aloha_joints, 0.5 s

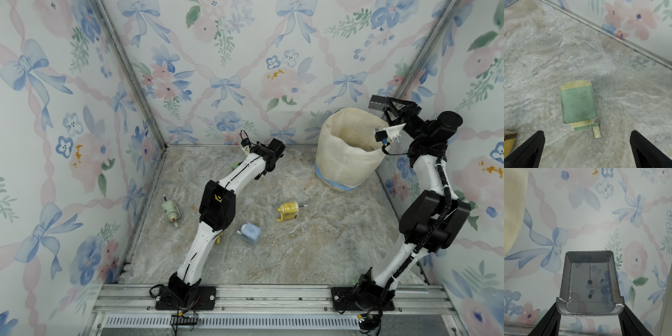R joints -26 109 100 24 -55 -106, 536 -410 423, 86 49 14, -33 34 88, 53. L joints -34 139 132 -64 -43 -63, 506 96 134, 58 42 -70, 58 -81 -1, 80. Camera -123 75 882, 63 0 -78, 0 -100 0
[-0.594, 2.421, 2.311, -1.116, -0.751, -1.097, 0.87, -0.448, 1.911, 1.740, 0.423, -0.953, -1.848, 0.57]

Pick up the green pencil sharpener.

[-0.594, 2.420, 2.304, -1.115, -0.748, -1.093, 0.87, -0.424, 1.736, 1.644, 0.129, -0.965, -0.964, 0.42]
